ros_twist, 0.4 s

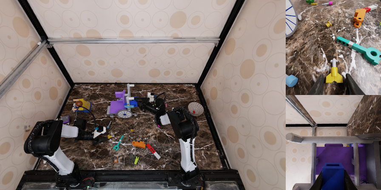R 449 -20 151, 50 86 0, 0 0 -100, 30. L 244 174 17, 15 -86 -48, -98 -18 0, 37. Camera -109 -58 888, 64 -1 -77, 0 -100 1

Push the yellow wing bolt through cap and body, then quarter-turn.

right_twist: {linear: {x: 0.000, y: 0.000, z: 0.000}, angular: {x: 0.00, y: 0.00, z: 0.00}}
right_gripper: {position: 0.024}
left_twist: {linear: {x: 0.000, y: 0.000, z: 0.001}, angular: {x: 0.00, y: 0.00, z: 0.00}}
left_gripper: {position: 0.037}
